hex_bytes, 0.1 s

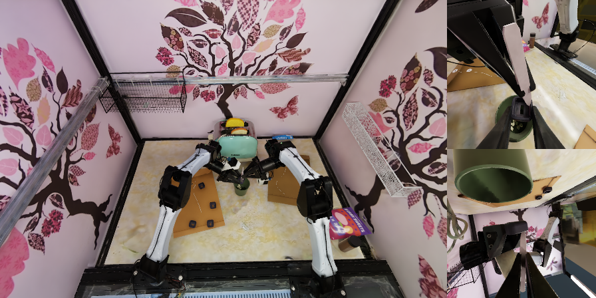R 94 730 470, -91 36 -22, 18 -15 -97, 9. L 69 777 478, 86 37 -35, -38 0 -93, 30. Camera 907, 0 76 65, 100 0 0

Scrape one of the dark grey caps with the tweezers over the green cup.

8017F97F3800800800FFF800800800800800800C7B
